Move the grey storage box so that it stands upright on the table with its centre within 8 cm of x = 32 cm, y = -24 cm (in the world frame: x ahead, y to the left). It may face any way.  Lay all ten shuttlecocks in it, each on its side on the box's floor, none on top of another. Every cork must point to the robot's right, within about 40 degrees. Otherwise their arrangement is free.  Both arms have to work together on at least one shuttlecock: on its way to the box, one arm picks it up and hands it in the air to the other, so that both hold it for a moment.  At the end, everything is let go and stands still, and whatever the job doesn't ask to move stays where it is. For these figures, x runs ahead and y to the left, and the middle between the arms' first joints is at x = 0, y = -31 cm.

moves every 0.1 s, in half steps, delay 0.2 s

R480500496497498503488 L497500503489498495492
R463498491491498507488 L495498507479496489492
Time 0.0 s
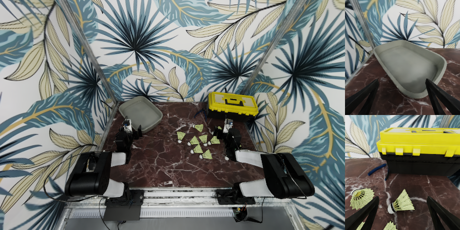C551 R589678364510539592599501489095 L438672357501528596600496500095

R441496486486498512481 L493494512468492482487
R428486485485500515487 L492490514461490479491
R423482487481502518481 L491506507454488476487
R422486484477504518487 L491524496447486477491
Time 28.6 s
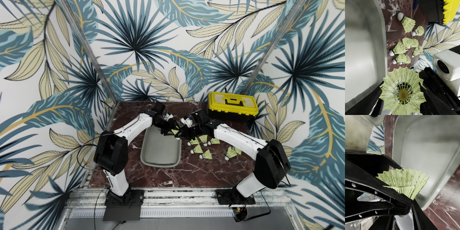C551 R506662331422563500563578508047 L513661341579561492561421510059

L507484499501502492490
L508484497501502492490
R529490499 L508484497499502493490
R556482500 L508484497499502493490
R580478495499508491500 L488486497497498497490
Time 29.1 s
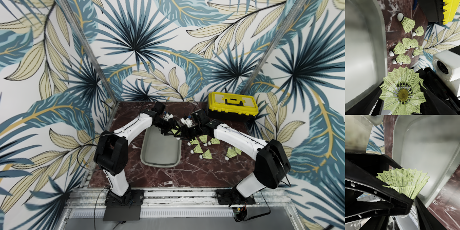C551 R506662331422563500563578507047 L513661341579560492561421509059

R593474485499514482500 L471488496494494499490
R596480474495522472500 L456490496485486509490
R602494470493528465500 L448490495478478515490
R579508473492522468500 L456488496481480514490
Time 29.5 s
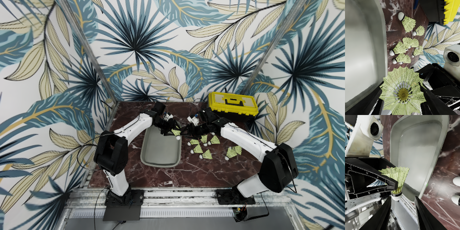C551 R518658333425566505566575502047 L511662341578562491562423512059

R582520472489526465500 L458484497480474516490
R588524472488530462500 L454480500481470520490
R576520474490526467500 L462476503485474515490
R583516473493530466500 L458476506484472517490
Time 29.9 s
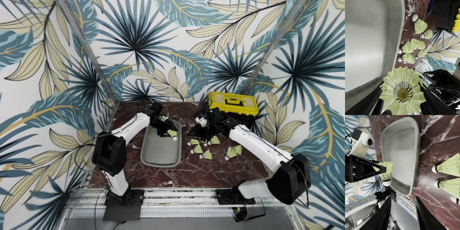C551 R529660330436576511576565492047 L505664340572569492568432528059

R589520470493534465500 L452480506481468520490
R575520471494528469500 L460482502484472517490
R582520470494532467500 L455484503483470519490
R589522470496534464500 L452486501482466521490
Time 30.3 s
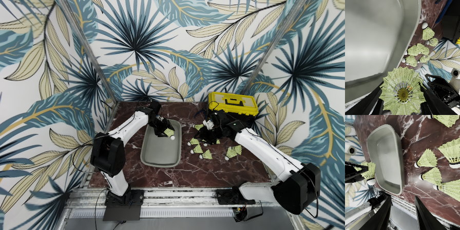C551 R539662327449584517582554480047 L500663341565576495570442542059

R576520474496530468500 L460482502487472516490
R583520473497532466500 L454484502485468520490
R591520471499536462500 L450486500484464522490
R579520473496530468500 L458486502488470519490
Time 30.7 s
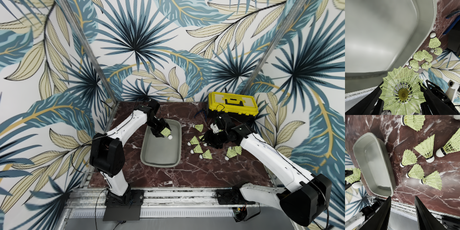C551 R548664325462590522585544470047 L495664341557582497570453554059

R586518471498532464500 L454488500487466521490
R595520471501536461500 L452490501486462522490
R582518472499530467500 L459490500488468517490
R589516470502532464500 L454492500489466521490
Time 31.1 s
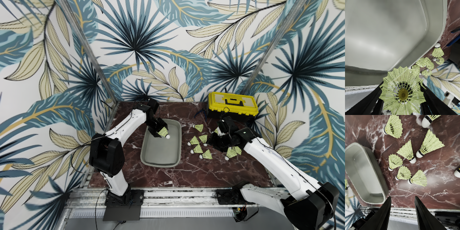C551 R559667322478594526585532458047 L490665341548588499566465567059

R595516471504534460500 L450496500488462523490
R583516473502530466500 L459494500490468518490
R591518471505532463500 L456500501489464521490
R596520474506534459500 L452506499490460524490
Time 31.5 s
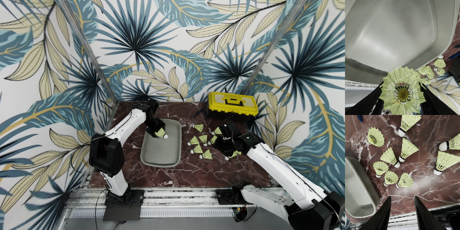C551 R569670318494596529582521447047 L485667341539592500558475577059

R583518474506528466500 L461504501491466520490
R582524476508530462500 L460512498490464524490
R584532477511532459500 L458518495489460526490
R571528480509528463500 L463518495491466522490
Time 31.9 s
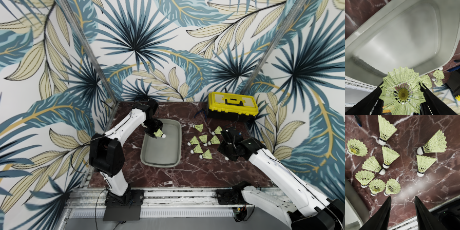C551 R579674316510595531578512438047 L481668342529596503548483586059

R555530489513526464500 L464524493490466524490
R539528501519524467500 L465532490487466525490
R532534501516522468500 L466536488487468525490
R530520502513518475500 L467542486486466527490
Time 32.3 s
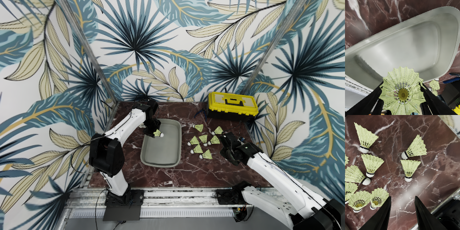C551 R587683313529591531571501429047 L476669343517598507534488593059

R525498507513514484500 L468542484486466527490
R521488507512510488500 L469538487489468526490
R521490502507506488500 L473532486489474521490
R520490498505506487500 L473528486490478519490
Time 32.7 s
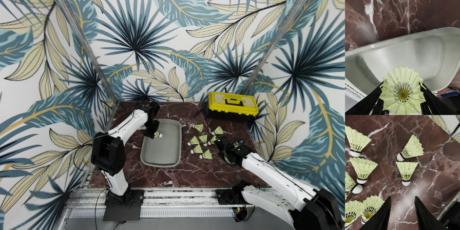C551 R589685314534588532567501426047 L473674343506600506521493597059

R519492495503504488500 L475528487492480518490
R519492495503504488500 L476530485492480518490
R518492494503502488500 L476530485492480518490
R518492494503502488500 L479528487491482516490
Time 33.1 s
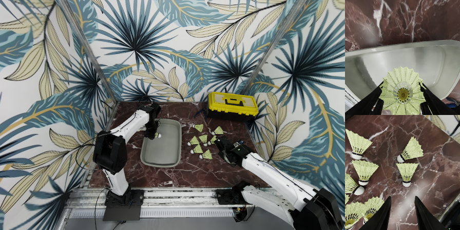C551 R589685314535588533566502425047 L471676343499600506513494599059

R519492495503502488500 L481522488492486514490
R519492495503502488500 L486518487492492509490
R519492495503502488500 L488514486492494508490
R519492495503502488500 L490514487491496507490
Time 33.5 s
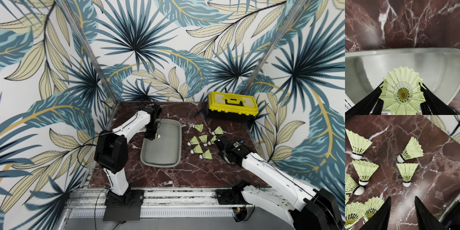C551 R589685314535588533566502425047 L470677343495600506508494600059

R519492495503502488500 L491514485491496507490
R516494494500502489500 L491514485491498505490
R512498492499502491500 L491514485491498505490
R508500492 L491514485491498505490
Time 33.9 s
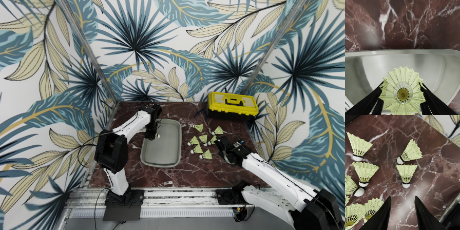C551 R590684314537586534566501425047 L470677343495600506507494600059

R507500494 L491514485491498505490
R505500493 L491512485491498505490
R504502495 L491512485491498505490
R504502495 L491512485491498505490
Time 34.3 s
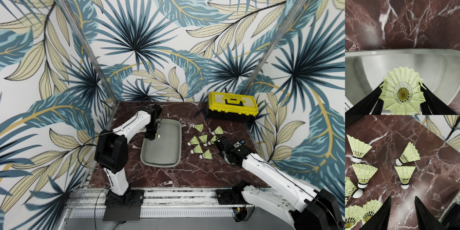C551 R591684314539585535566500425047 L469677343495600506507494600059

R502502494 L491512485491498505490
R502502494 L491512485491498505490
R502502494 L490512487491498505490
R504502495 L492510488491498505490
R504502495 L493506491492500503490
R502502494 L495502491
R502502494 L496500494
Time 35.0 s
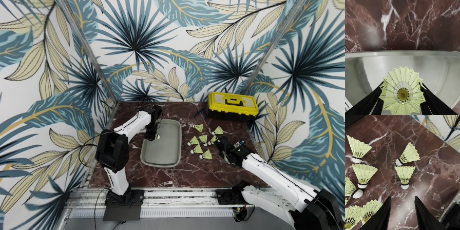C551 R591684314539585535566501425047 L469679342493600504506497600059

R502502494 L495500496
R503502497 L497500497
R503502497 L497500497
R502502496 L497500497
R502502496 L497500497
R502502496 L497500497
L497498497
hold
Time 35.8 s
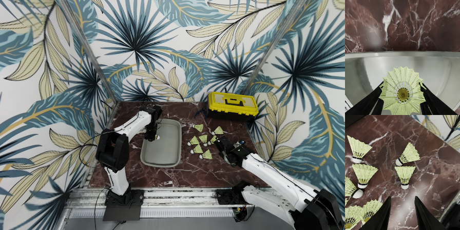C551 R591684314539585535566501425047 L469679342493600502506498600059

hold
hold
hold
L501498503
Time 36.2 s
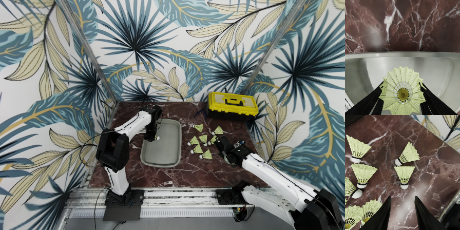C551 R591684314540585534566499425047 L468679341492600501506499600059

R499520493 L499526502
R496538483 L500552500
R508560497 L500568500
R517566520505502504500 L501566503
R516554535507502505500 L504548510505500498490
R510544543509498508500 L505536513508500497490
